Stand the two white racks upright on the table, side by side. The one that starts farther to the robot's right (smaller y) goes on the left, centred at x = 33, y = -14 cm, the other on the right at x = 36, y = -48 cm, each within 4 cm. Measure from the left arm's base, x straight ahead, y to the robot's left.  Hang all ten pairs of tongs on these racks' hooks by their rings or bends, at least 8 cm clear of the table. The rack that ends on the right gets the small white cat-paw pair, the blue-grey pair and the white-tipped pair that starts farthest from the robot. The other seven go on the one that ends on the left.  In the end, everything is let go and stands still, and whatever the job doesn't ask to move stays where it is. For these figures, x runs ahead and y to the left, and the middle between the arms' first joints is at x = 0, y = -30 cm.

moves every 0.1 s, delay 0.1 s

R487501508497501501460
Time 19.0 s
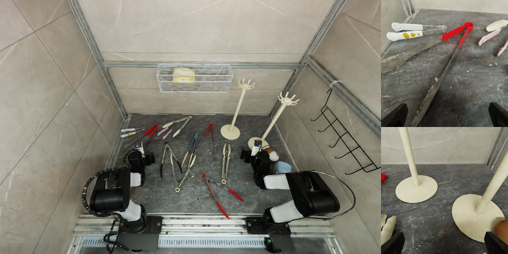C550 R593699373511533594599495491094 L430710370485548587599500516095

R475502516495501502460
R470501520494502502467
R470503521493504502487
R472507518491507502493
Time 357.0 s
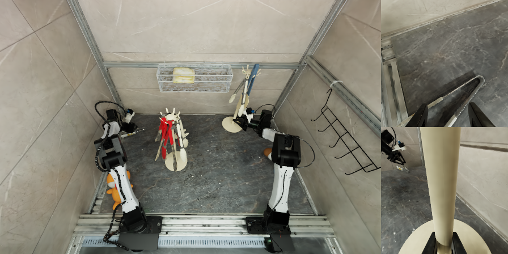C550 R574690422413515547547499588017 L403710423524573564593501463047

R494513491497516500490
R491495491503517500490
R489477493510517499490
R489465493515518498490
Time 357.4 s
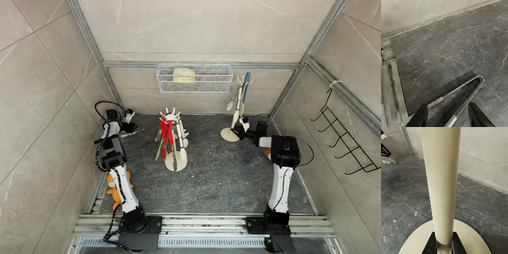C550 R573706416421524557561513579017 L403710423524573564593501463047

R490468492514519498490
R492471490514521498490
R495472490514522499490
R497469489514524499490
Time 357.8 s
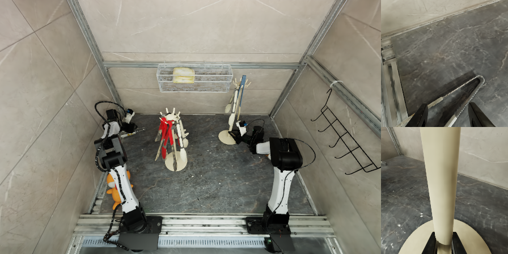C550 R568706409431526568572510569017 L403710423524573564593501463047

R499466490514525499490
R500466488514526499490
R502466487515526500490
R504466486515527500490
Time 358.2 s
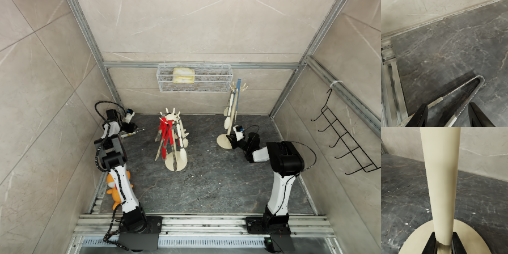C550 R564706401445529579583507555017 L403710423524573564593501463047

R506466485515527501490
R509466484515528501490
R511465482515529502490
R513465481516530502490
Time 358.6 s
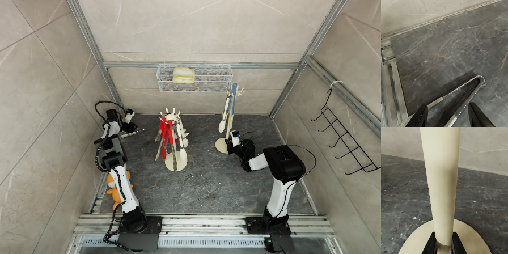C550 R561706392461531587591502540017 L403710423524573564593501463047

R515465480516531503490
R516464479516531503490
R519464478516532504490
R522462478516533505490
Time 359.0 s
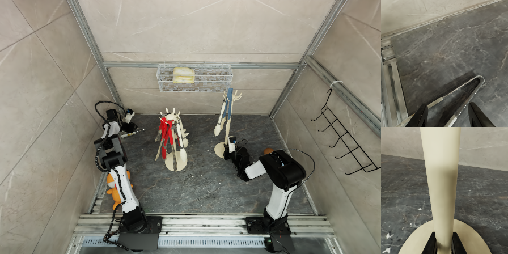C550 R558706383478531592597496525017 L403710423524573564593501463047

R524461478516534505490
R526461480516535506490
R527462481516535507490
R529470483516536507490
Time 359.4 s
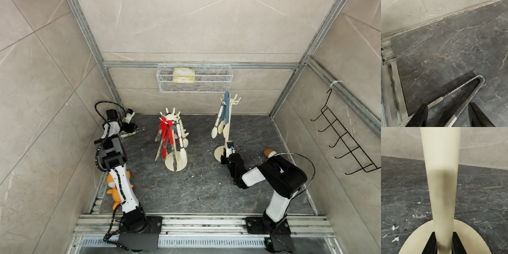C550 R557704375495529595599491508017 L403710423524573564593501463047

R531480484514537506490
R531494489512532506490
R529505494511527506490
R526511497510522505490
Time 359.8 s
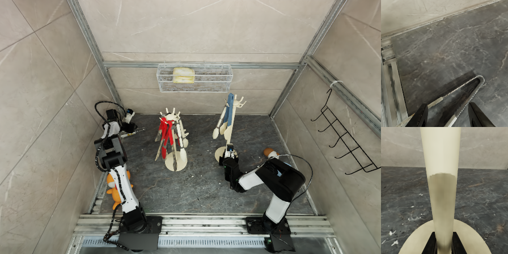C550 R558702371512525596599492490017 L403710423524573564593501463047

R522506498511518505490
R519498499512516506490
R519501497509515504490
R519503497507514504490
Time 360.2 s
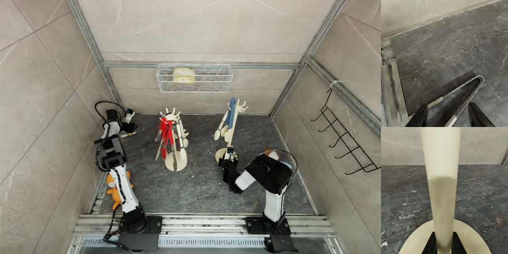C550 R560707371517523596599494484017 L403710423524573564593501463047

R519505496506513502490
R519507495504513502490
R519509494503513501490
R519512494502512500490
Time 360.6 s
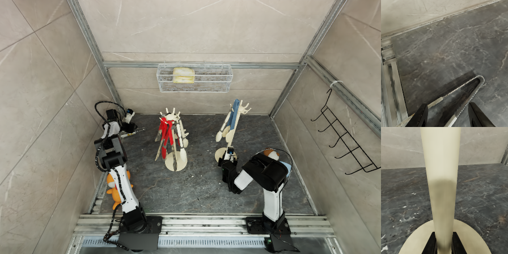C550 R560708372517521596598498483017 L403710423524573564593501463047

R519511493502512499490
R519511493502512498490
R520511492501511498490
R520510492501511497490
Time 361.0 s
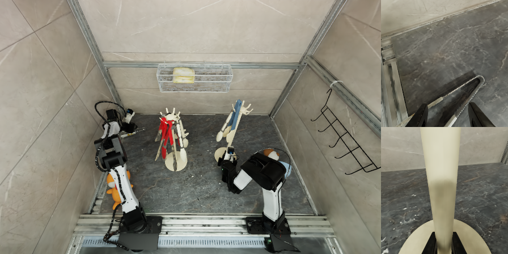C550 R559708372518520596598500482017 L403710423524573564593501463047

R520510491500511497490
R519510491500511497490
R519510491499511497490
R519509492499510496490
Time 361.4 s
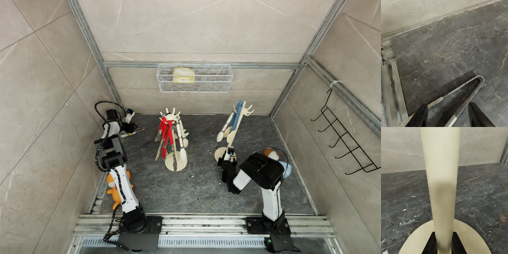C550 R560708372519518596598502480017 L403710423524573564593501463047

R518509493498509496490
R516509493498507496490
R512508494497505497490
R508508495497503497490
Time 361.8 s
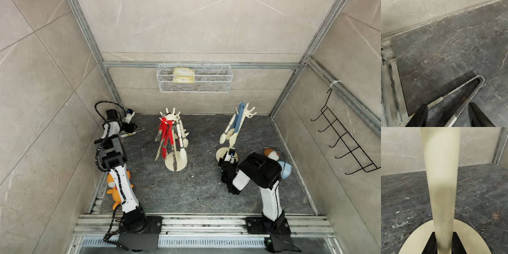C550 R562708371525516595597501475017 L403710423524573564593501463047

R505507496497501497490
R502507497497500498490
R501507498497499498490
R500507498497499498490
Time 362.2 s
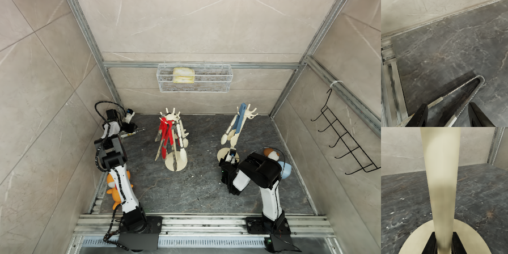C550 R564709371527516595596501472017 L403710423524573564593501463047

R500507498497499498490
R500507498497499498490
R500506499497499498490
R500506499497499498490
R500506499497499498490
R500506499497499498490
R500506499497499498490
R500506499497499499490
R500505499497499499490
R500505499497499499534
R500504499498499499534
R499503499499499499526
R495494504
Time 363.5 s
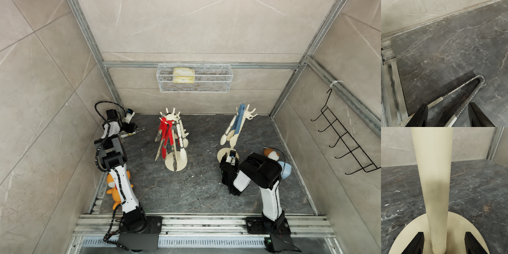C550 R565712369528520594596497472049 L403710423524573564593501463047

R495492505503499501500
R495492505503499501500
R495492505503499501500
R496493504503499501500
